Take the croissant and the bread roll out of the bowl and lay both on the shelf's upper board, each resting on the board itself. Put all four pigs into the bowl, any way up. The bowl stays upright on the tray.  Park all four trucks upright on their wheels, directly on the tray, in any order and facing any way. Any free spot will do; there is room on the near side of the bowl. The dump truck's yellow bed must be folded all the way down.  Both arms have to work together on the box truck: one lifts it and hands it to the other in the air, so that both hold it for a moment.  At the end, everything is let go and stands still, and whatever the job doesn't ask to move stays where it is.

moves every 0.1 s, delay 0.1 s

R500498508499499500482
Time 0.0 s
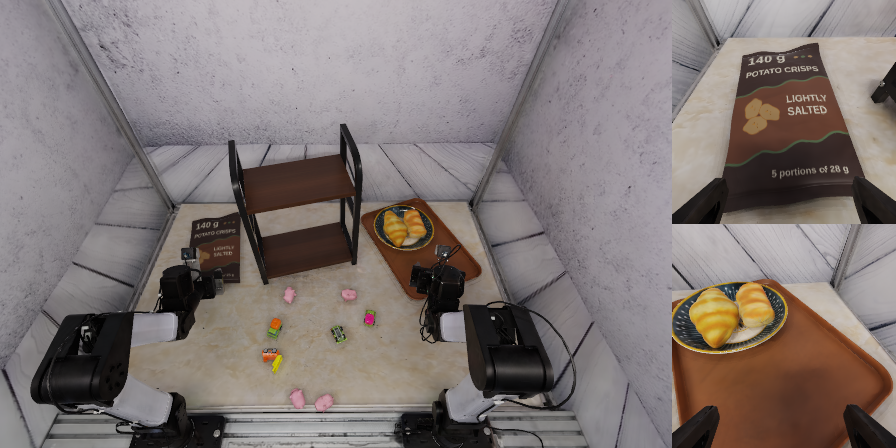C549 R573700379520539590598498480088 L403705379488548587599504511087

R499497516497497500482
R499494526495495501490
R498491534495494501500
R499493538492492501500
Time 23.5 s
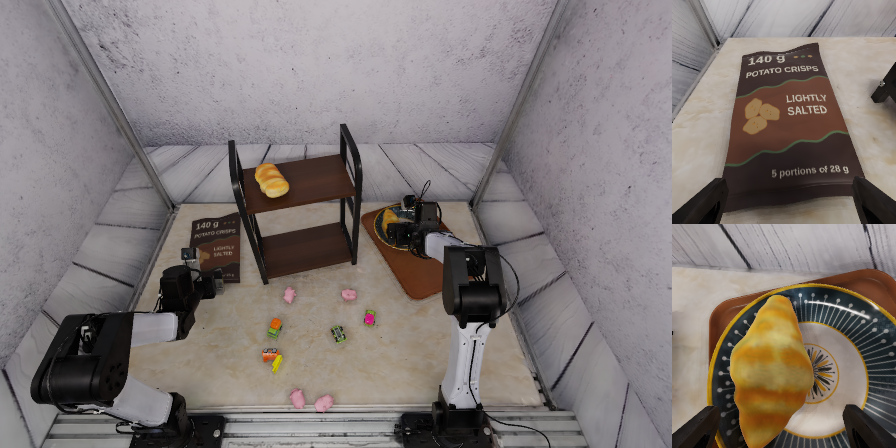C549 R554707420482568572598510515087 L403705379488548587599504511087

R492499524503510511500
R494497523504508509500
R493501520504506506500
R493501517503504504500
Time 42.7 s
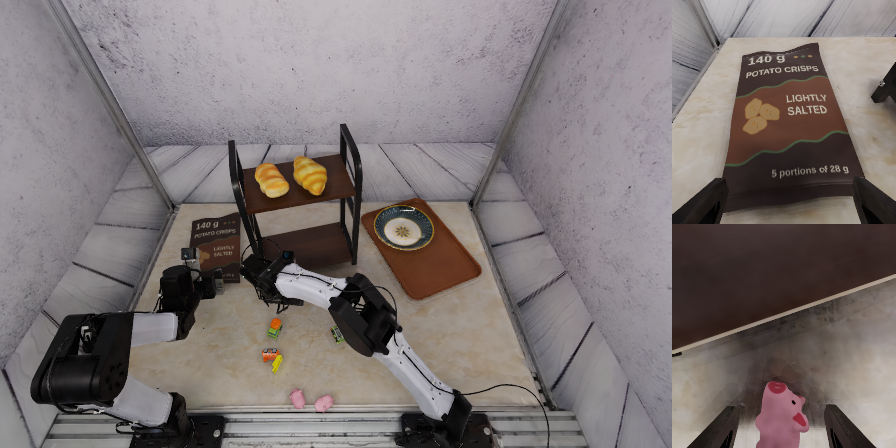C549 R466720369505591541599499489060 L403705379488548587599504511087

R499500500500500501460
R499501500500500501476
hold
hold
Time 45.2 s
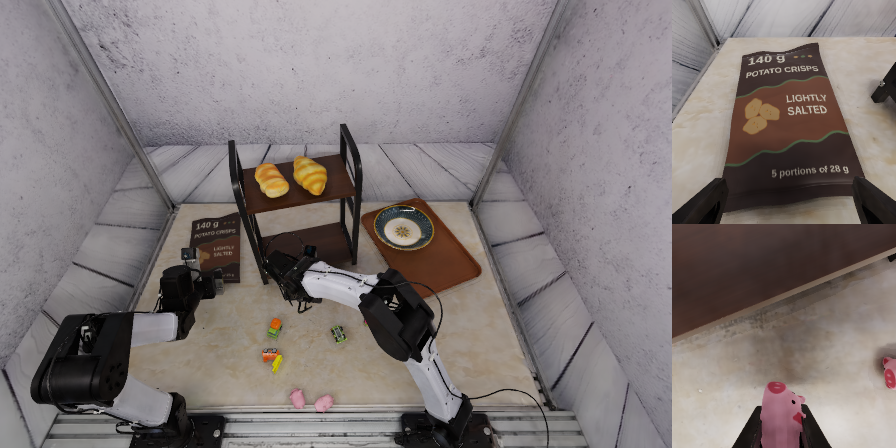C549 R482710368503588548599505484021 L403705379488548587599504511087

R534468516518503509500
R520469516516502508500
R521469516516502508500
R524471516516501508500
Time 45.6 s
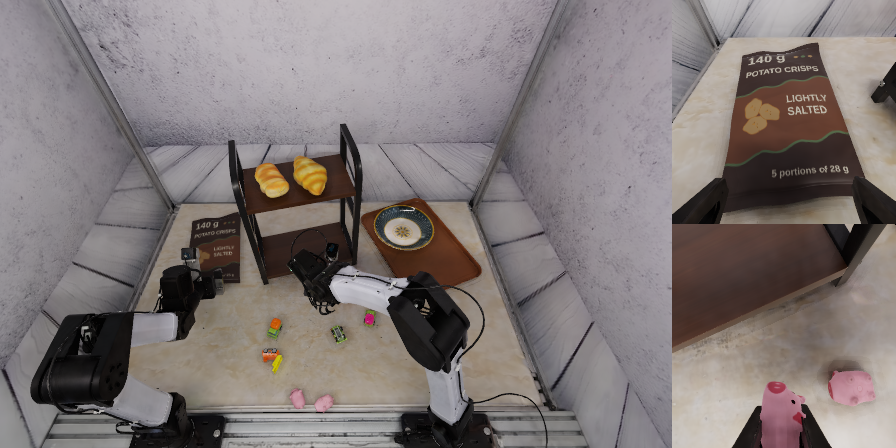C549 R494706370501583556598511482021 L403705379488548587599504511087

R535473514516502507500
R525473514514502507500
R522473517514501507500
R523476518514499507500
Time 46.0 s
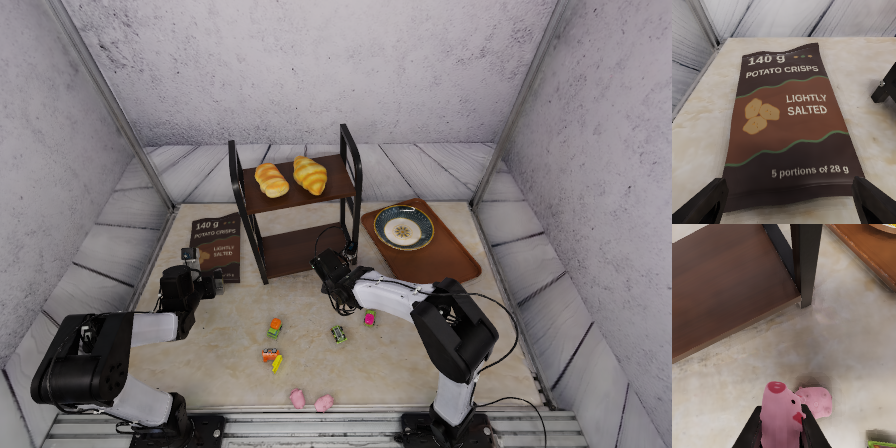C549 R506703371500578562597516480021 L403705379488548587599504511087

R534479518513499506500
R523479515512499506500
R518477520512498506500
R517477524512497506500
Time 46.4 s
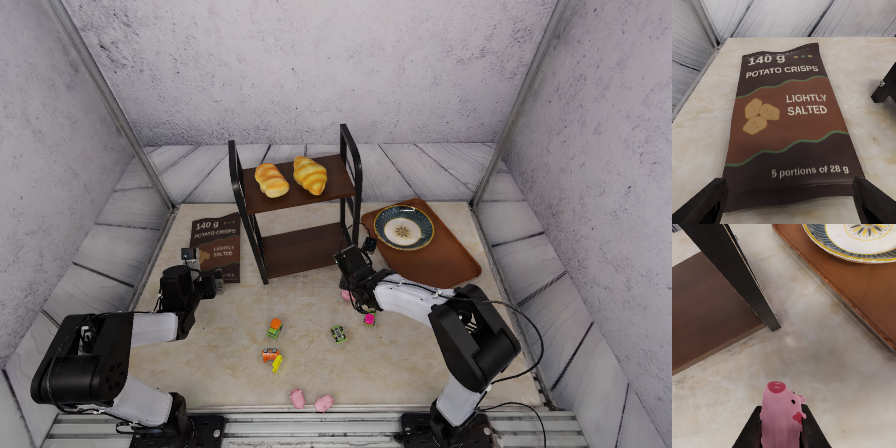C549 R518702375500574567596519479021 L403705379488548587599504511087

R526479526511497505500
R520480521510497504500
R515480524510496504500
R513481529510495503500
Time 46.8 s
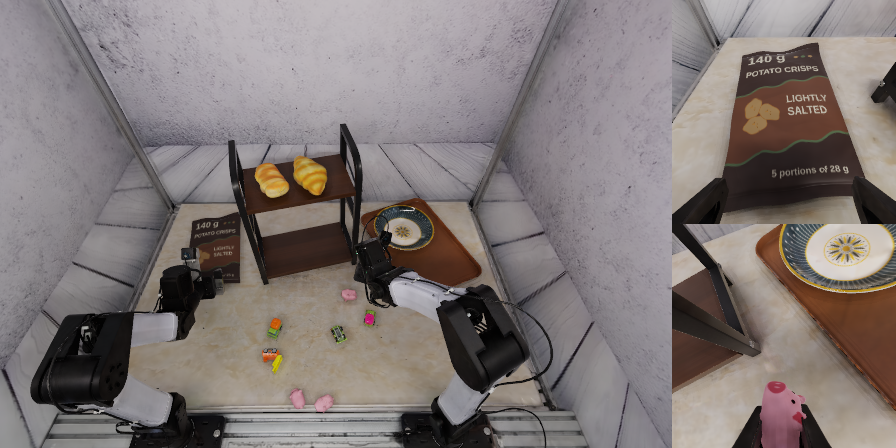C549 R527701381499572570595521479021 L403705379488548587599504511087

R519483535510495503500
R515485530509496502500
R510486533508495501500
R508483538508494501500
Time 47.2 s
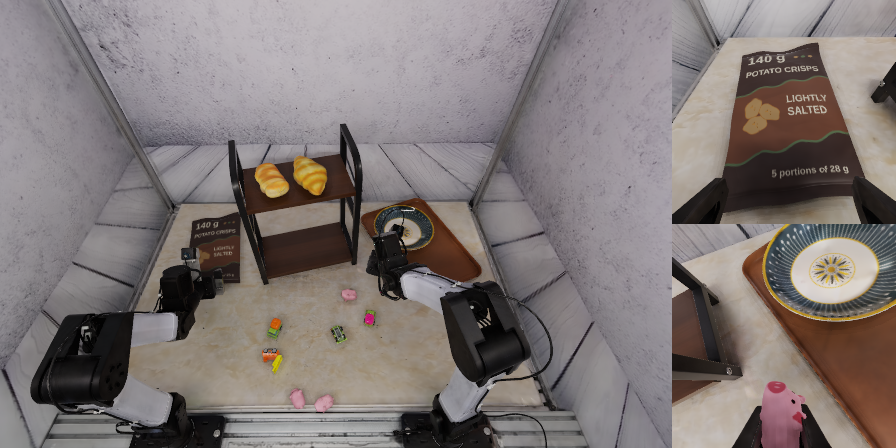C549 R536702387499570571596522480021 L403705379488548587599504511087

R513483545509494501500
R512483536508495501500
R511486535507494500500
R509486537506493499500
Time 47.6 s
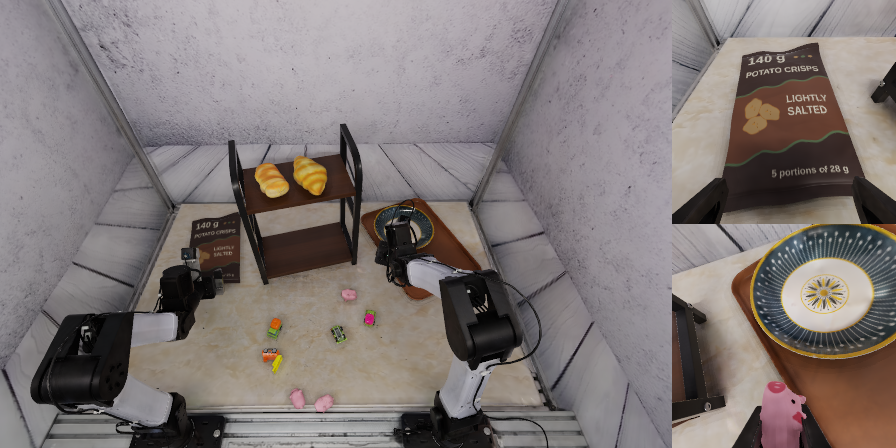C549 R542702397498570572596521482020 L403705379488548587599504511087

R514488544505494498500
R512489534505495498500
R512492531503495497500
R512495532501493496500
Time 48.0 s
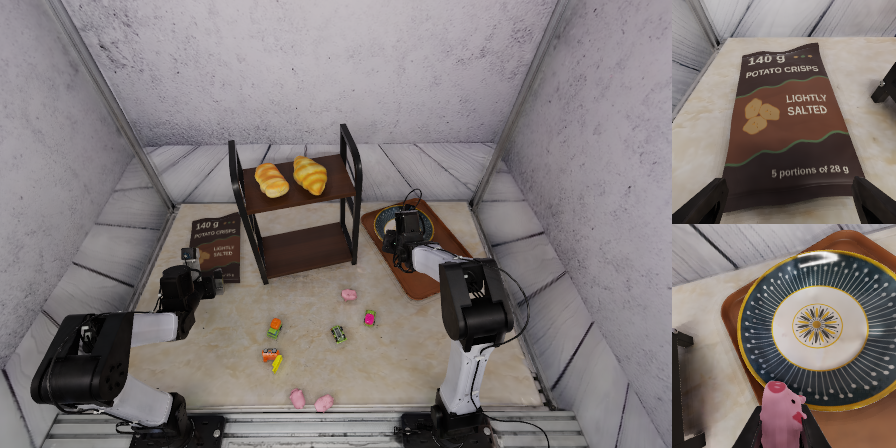C549 R548702407497569572597519485020 L403705379488548587599504511087

R517496540500493496500
R513495530500495497500
R513497527499494496500
R512499528498493495500
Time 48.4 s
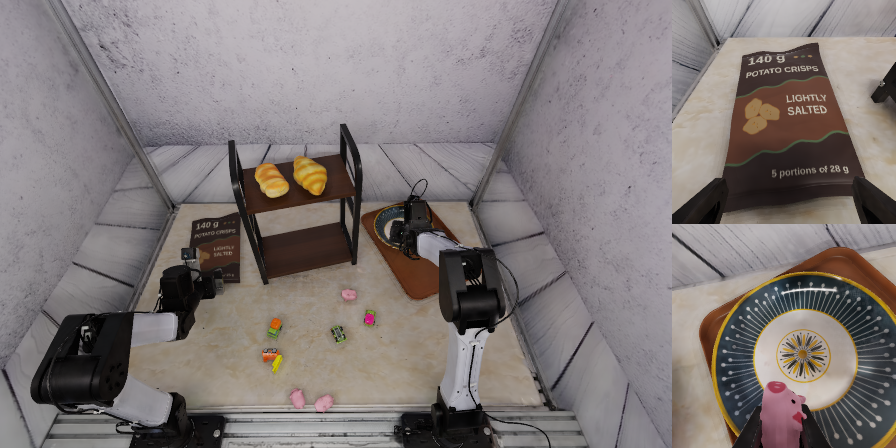C549 R555704417498571571598515488020 L403705379488548587599504511087

R516501537497492494500
R513500527498495496500
R513503524496494495500
R511505524495493495500
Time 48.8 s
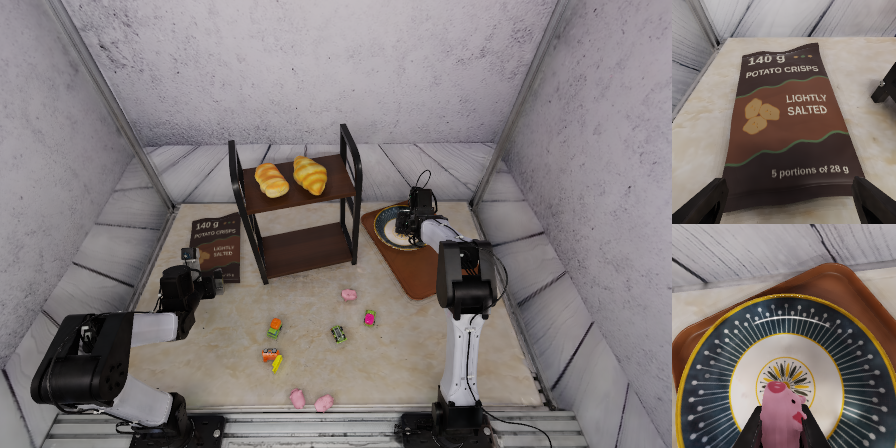C549 R561705427499574567599509492020 L403705379488548587599504511087

R507502523497494496500
R509505519497495496500
R508507514496495496500
R504502514498495498500
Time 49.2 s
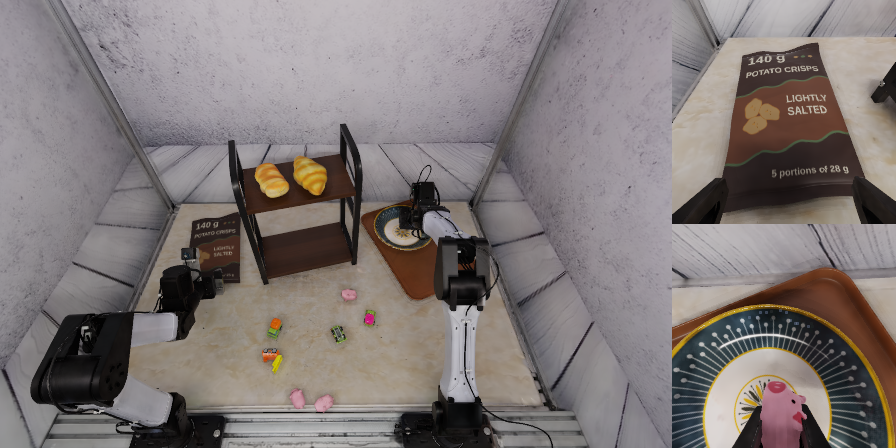C549 R564708433500577563600504496020 L403705379488548587599504511087

R504504512499496498500
R503505509498496498500
R502505511499496498500
R500505510500497499500
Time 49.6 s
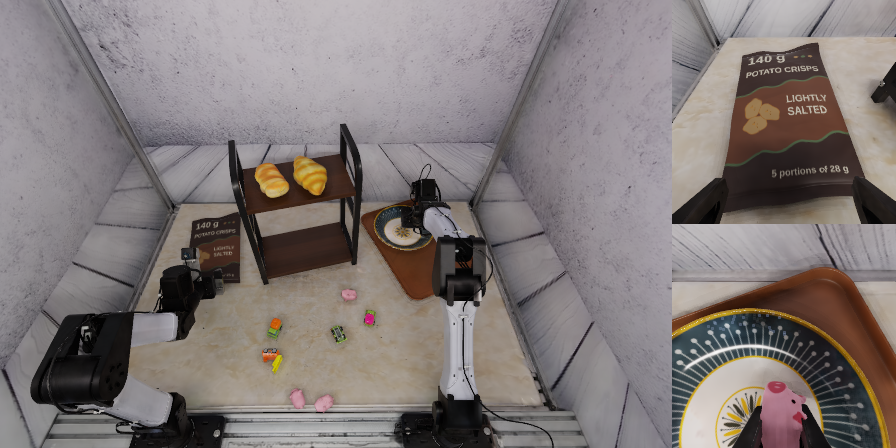C549 R567711436500580560600501499020 L403705379488548587599504511087

R499505506
R498504505
R498503506503499500500
R498504506503499501500
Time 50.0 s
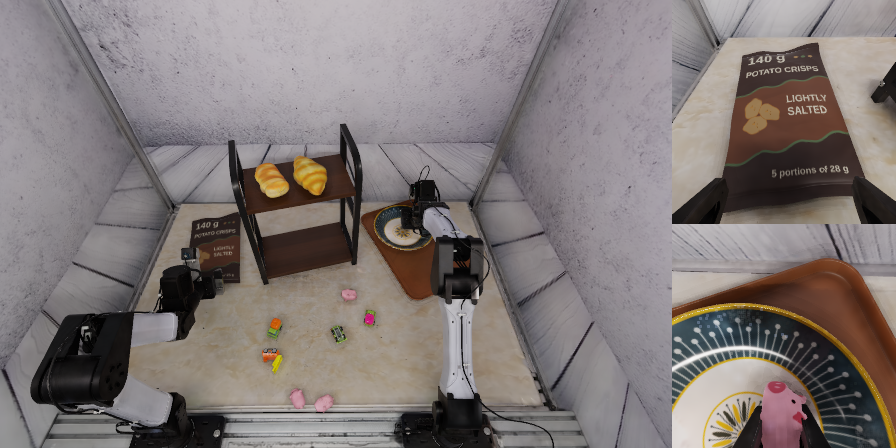C549 R567714437500581558600500500020 L403705379488548587599504511087

R498505506503499501500
R498505506503499501500
R498504506503499501500
R498502505503499501500
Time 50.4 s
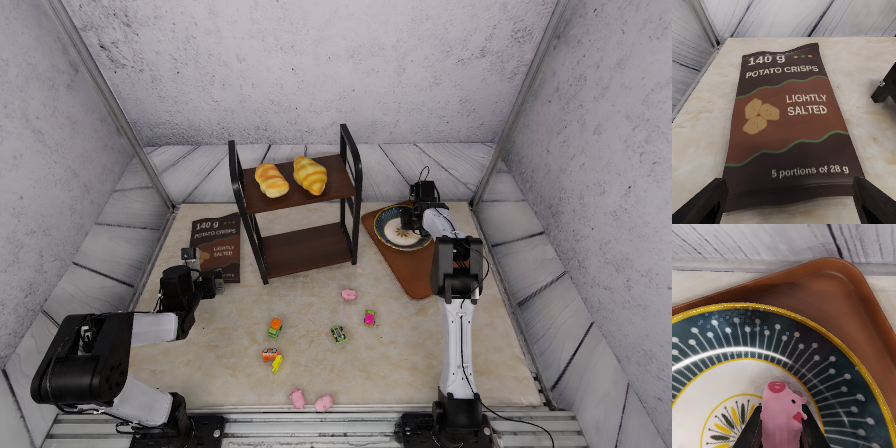C549 R567715437500581558600500500020 L403705379488548587599504511087

R498501505503499501500
R498501505503499501500
R498501505503499501500
R498501504
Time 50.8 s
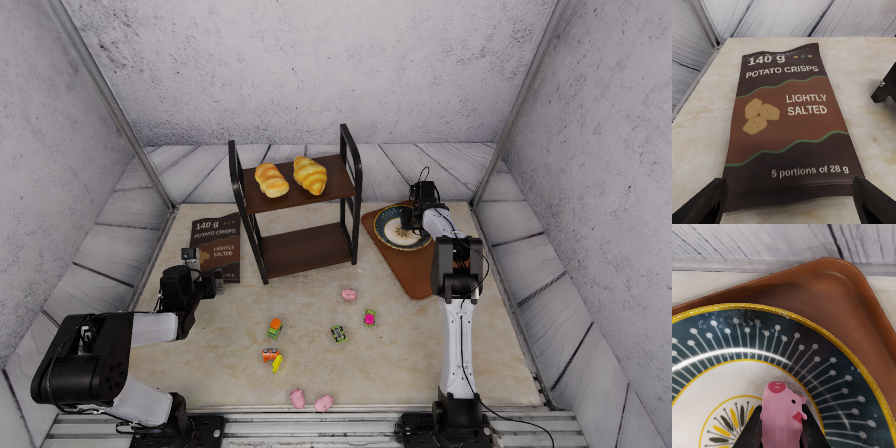C549 R567715437500581559600500501020 L403705379488548587599504511087

R498501503
R499501502
hold
hold
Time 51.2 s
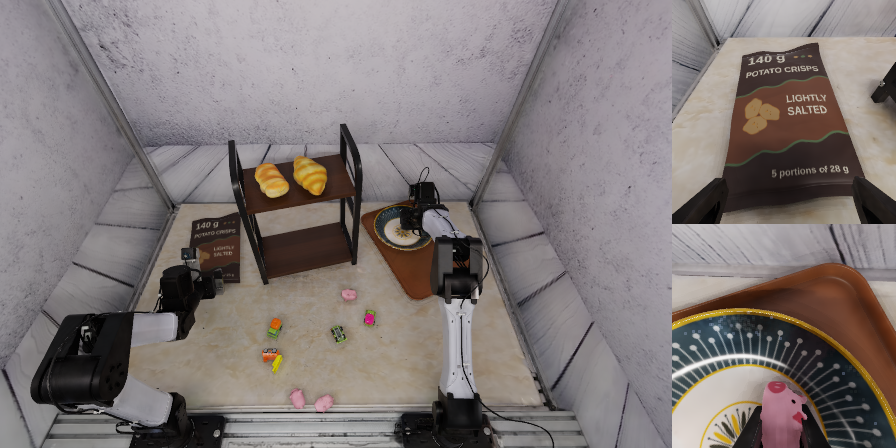C549 R567716438499580561600500501020 L403705379488548587599504511087

hold
hold
R500499499500500500528
R500498499500500500528
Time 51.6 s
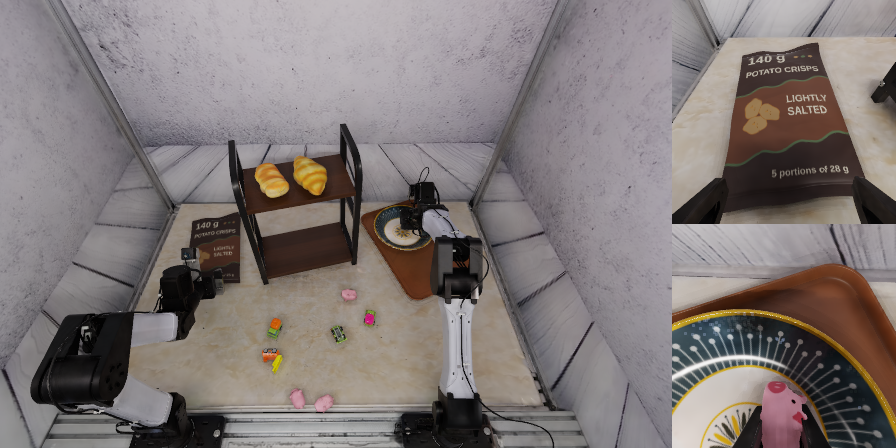C549 R567716438499579561600500501026 L403705379488548587599504511087

R500485496500500500517
R500471493
R496463481501493501500
R492454471503487501500
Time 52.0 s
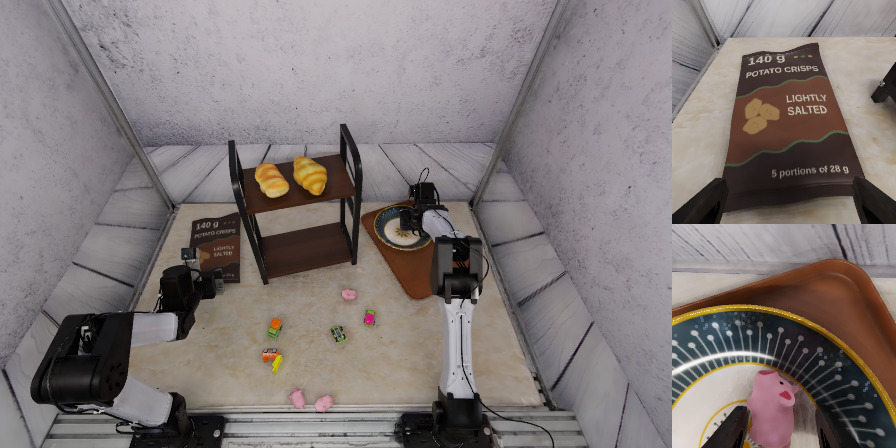C549 R566716437498580559600501502047 L403705379488548587599504511087

R487448464506482502500
R484445466509480502500
R484452474511481501500
R481460473510480500500
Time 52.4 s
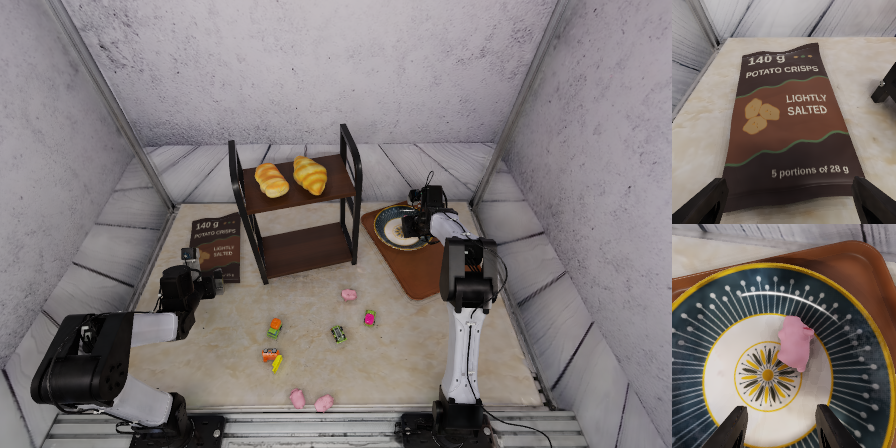C549 R564709424488581557599503516047 L403705379488548587599504511087

R480466470509479500500
R482469471508481499500
R481466470509480499500
R480465469510479498500
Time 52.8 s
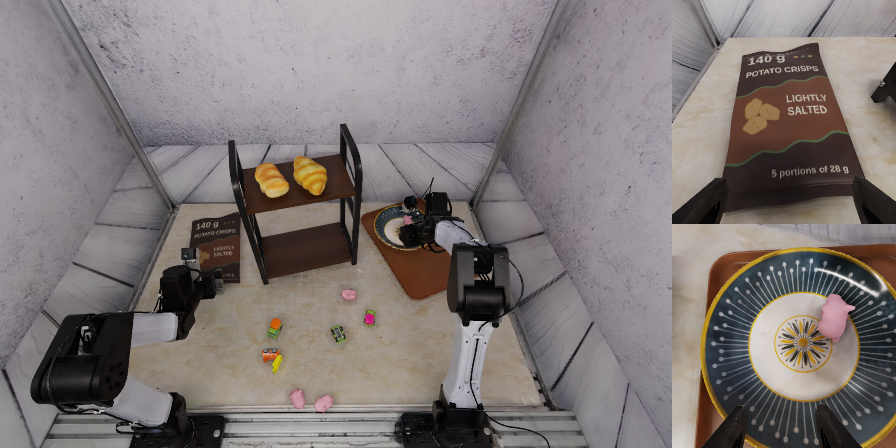C549 R559706413477579556594503534047 L403705379488548587599504511087

R482469470508481498500
R480470468507480497500
R478473466506479496500
R479478465505481496500
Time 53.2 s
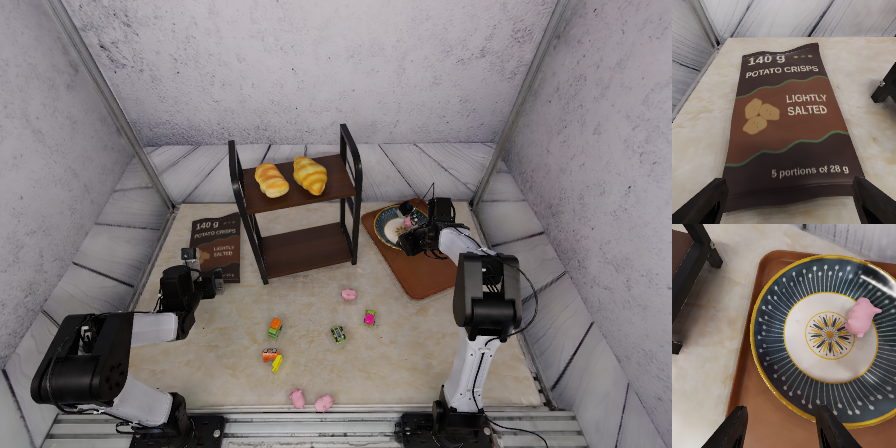C549 R554701404469577555586499551047 L403705379488548587599504511087

R475480462503480496500
R472482460502479495500
R472483462501480495500
R469486460499480494500
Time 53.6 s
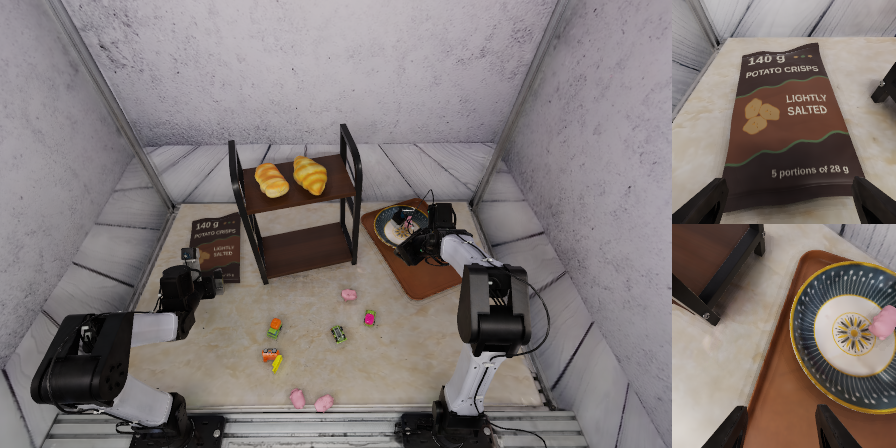C549 R549698394463578551576493565047 L403705379488548587599504511087

R468488459498480494500
R471491461497482494500
R469493460496482493500
R468495461495482492500
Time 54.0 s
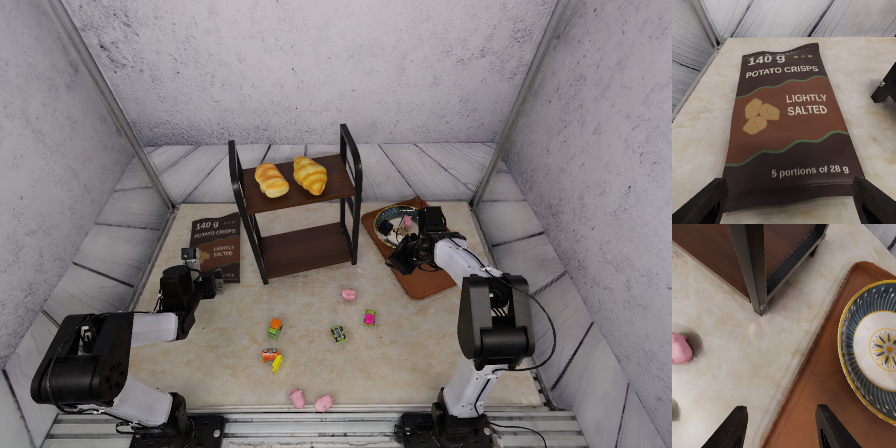C549 R541697384459581543562490578047 L403705379488548587599504511087

R470496465494484492500
R469499466493484491500
R469501468492485491500
R472499474494487491500
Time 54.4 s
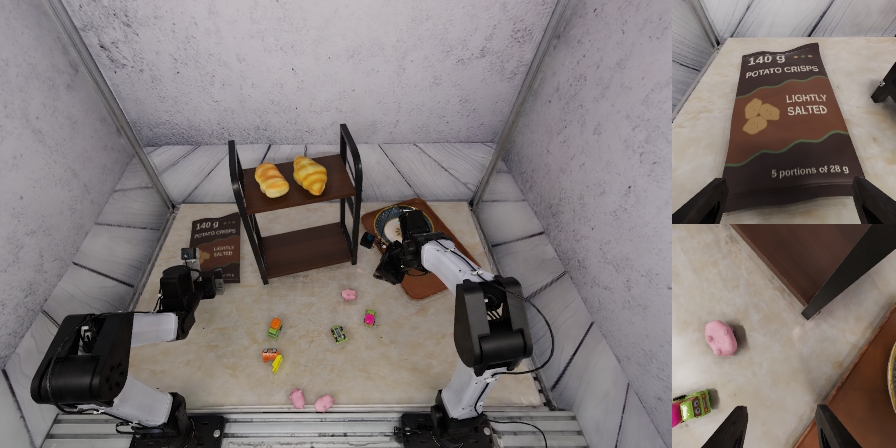C549 R530699375458586530547491588047 L403705379488548587599504511087

R472502479493487491500
R476507482492489492500
R479510484492490492500
R482508484493492493500
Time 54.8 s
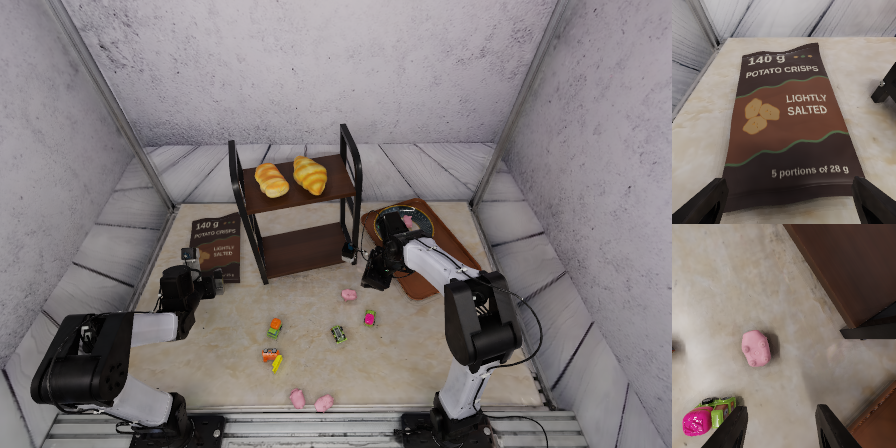C549 R521701370461590520533494594047 L403705379488548587599504511087

R487506488494493494500
R491504492496495495500
R494504494496496496500
R495503494497497497500
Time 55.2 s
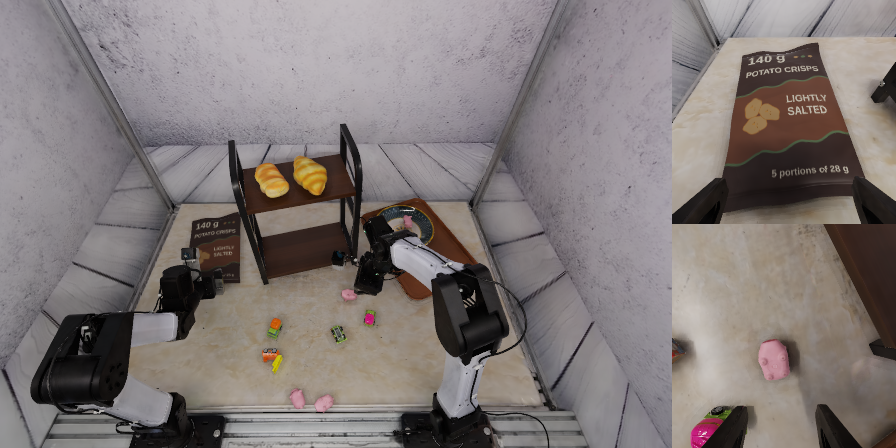C549 R516706367464593512527497596047 L403705379488548587599504511087

R494501495497497497500
R494500496497497497500
R493500496497497497500
R495499496498497498500
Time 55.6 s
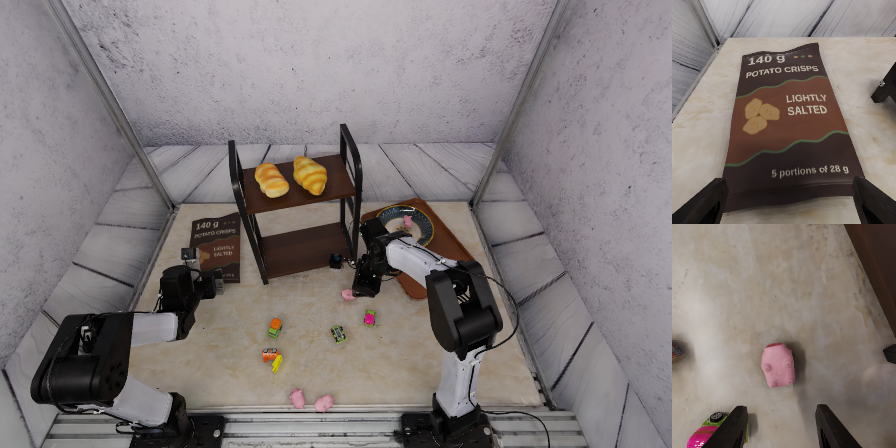C549 R515709367466594510525499597047 L403705379488548587599504511087

R497497495498497498500
R498495495498498498500
R498494495
R498494495
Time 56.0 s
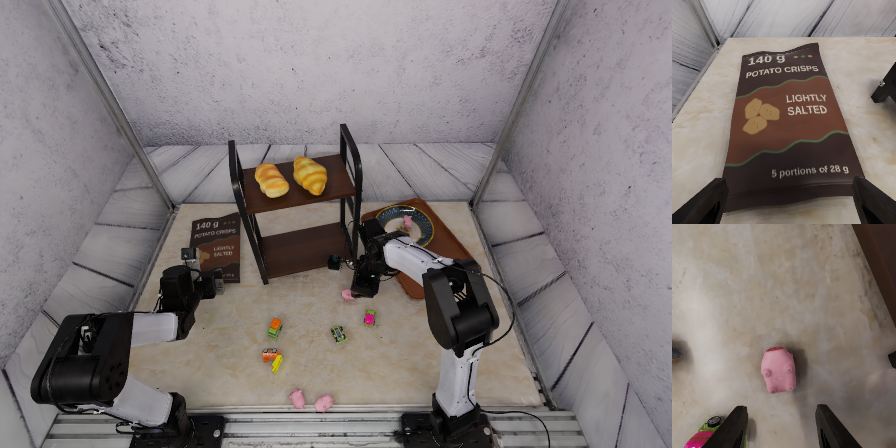C549 R514710367466594509524500597047 L403705379488548587599504511087

R498493495
R498494496
R500496497
R501498498
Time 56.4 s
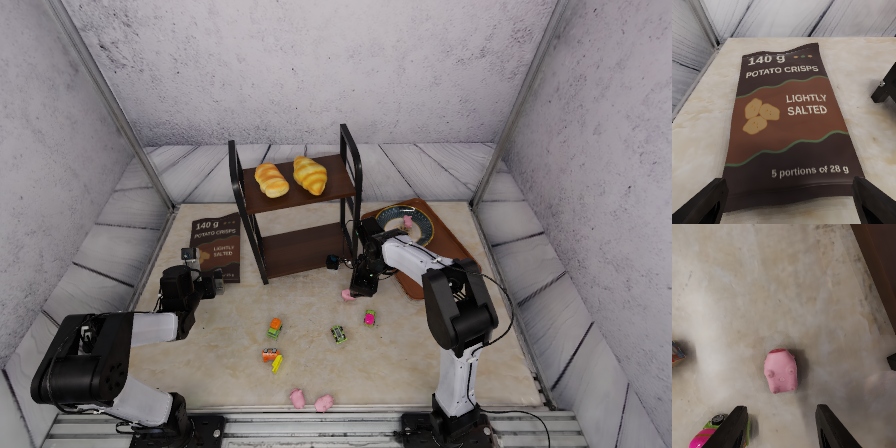C549 R514708367467594507522500597047 L403705379488548587599504511087

hold
hold
hold
R499499501
